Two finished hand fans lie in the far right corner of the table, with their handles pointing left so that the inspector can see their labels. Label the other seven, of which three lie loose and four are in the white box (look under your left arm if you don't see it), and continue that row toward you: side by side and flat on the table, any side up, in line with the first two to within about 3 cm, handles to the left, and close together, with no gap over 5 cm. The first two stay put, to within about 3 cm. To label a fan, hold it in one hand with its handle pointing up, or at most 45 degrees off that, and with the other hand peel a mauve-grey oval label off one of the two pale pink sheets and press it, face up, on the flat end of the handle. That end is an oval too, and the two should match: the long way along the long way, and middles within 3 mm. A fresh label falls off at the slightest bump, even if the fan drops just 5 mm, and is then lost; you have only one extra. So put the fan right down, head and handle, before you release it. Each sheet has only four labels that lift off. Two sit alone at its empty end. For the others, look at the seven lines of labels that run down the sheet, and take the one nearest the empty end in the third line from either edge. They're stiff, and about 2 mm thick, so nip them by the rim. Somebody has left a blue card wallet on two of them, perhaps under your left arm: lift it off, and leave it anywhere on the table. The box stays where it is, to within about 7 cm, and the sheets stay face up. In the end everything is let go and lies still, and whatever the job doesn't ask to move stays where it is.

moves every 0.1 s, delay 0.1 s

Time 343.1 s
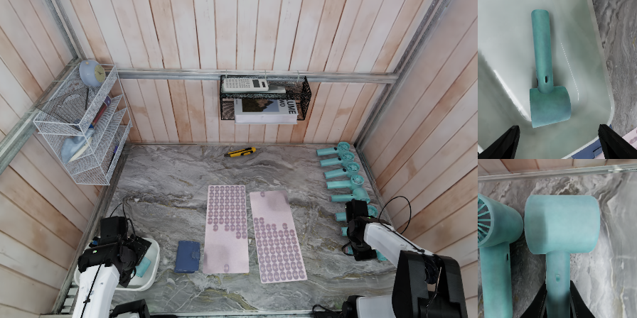C550 R617716328549587506502505400022 L425703315491595529540477589081

R500502511499500500490
R500501512499500499490
R500501512
R500501511499500499490
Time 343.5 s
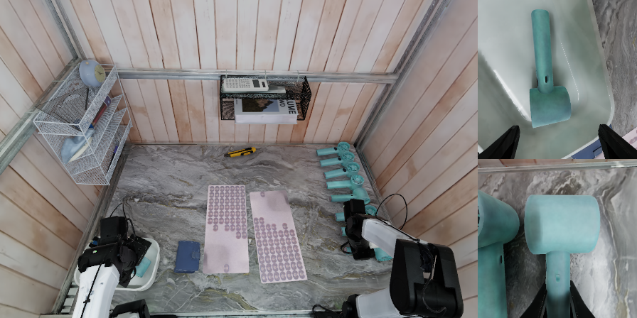C550 R617719329548588502502501400022 L425703315491595529540477589081

R500502509499500499490
R499504508498500500490
R498507506
R496509504497499502490
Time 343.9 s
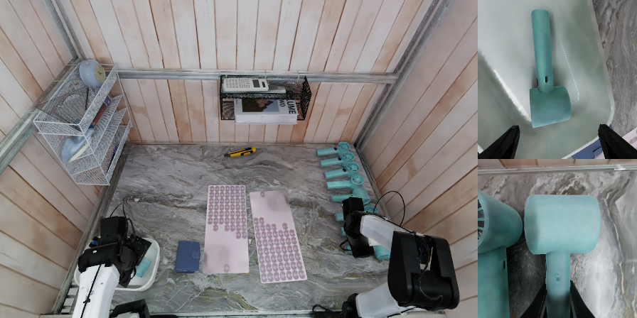C550 R618719331550586500501499400022 L425703315491595529540477589081

R500500500500500500490
hold
hold
hold
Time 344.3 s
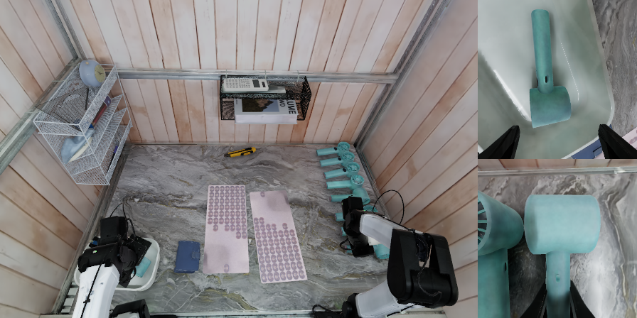C550 R618720331551586499501498400022 L425703315491595529540477589081

R498500501500499500526
R498500500500499500526
R499500500500500500522
hold
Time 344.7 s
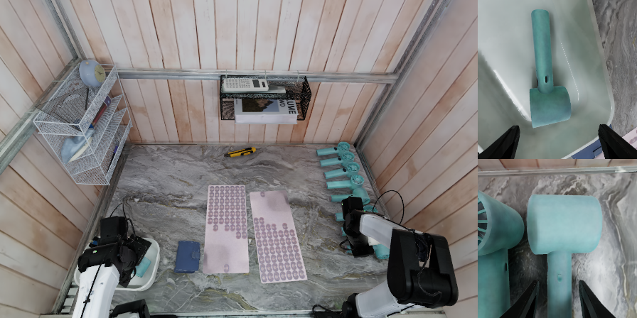C550 R618720331551586499501499400047 L425703315491595529540477589081

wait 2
R500493500503500500500
R500487500507500499500
R500474501513500499500
R499465501518500498500
R485470499514494500500
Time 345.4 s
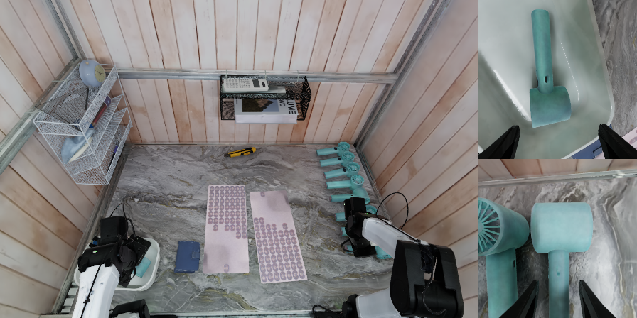C550 R618715331552585507501508400047 L425703315491595529540477589081

R471479495507489501500
R468492493500488502500
R465500490495487503500
R463503488493486503500
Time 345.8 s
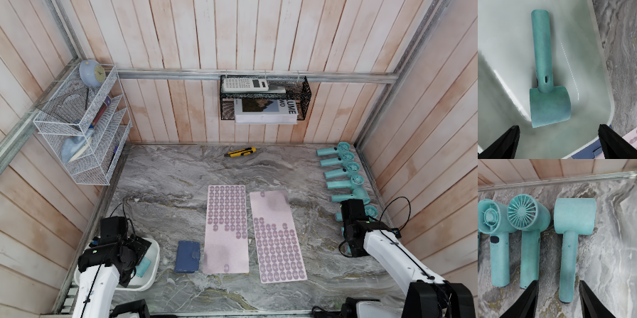C550 R611707332550583523512520403047 L425703315491595529540477589081

R464504489493486503500
R462504488492486504500
R460504487492486505500
R462503488492487505500
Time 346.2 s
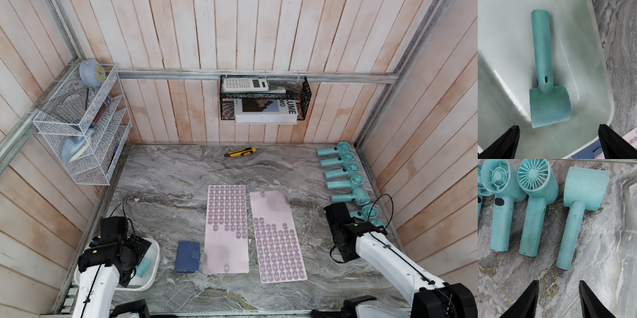C550 R599707330545585526528514405047 L425703315491595529540477589081

R460502490492487506500
R458500491492486506500
R460500493493487505500
R459501492492487505490
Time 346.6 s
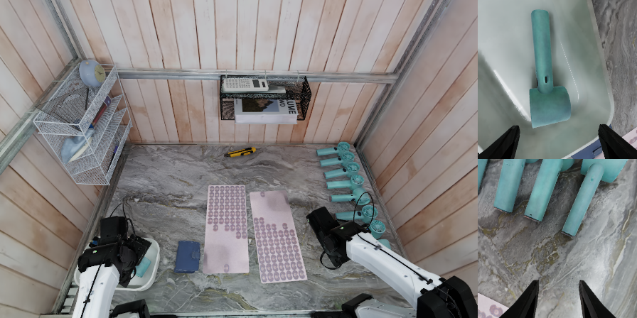C550 R585707327537588529546509412047 L425703315491595529540477589081

R458502491491486505490
R460501492491487505494
R458501491491486505500
R457501490491486505500
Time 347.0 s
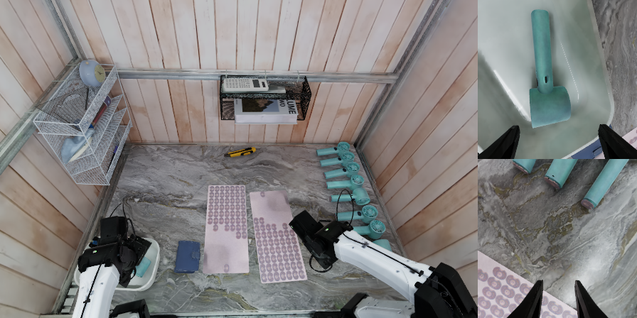C550 R574708325531591529558505419038 L425703315491595529540477589081

R460501490491487505500
R459501490491486505500
R457501490490485505500
R460501490491486504500
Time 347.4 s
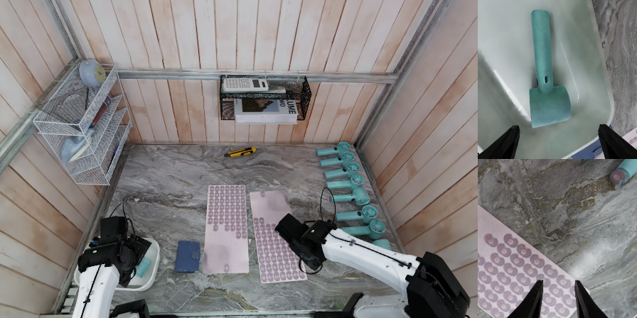C550 R562708324524593528570503429038 L425703315491595529540477589081

R458502490490484504500
R457502489490483504500
R459502489490484503500
R457502489490483504500
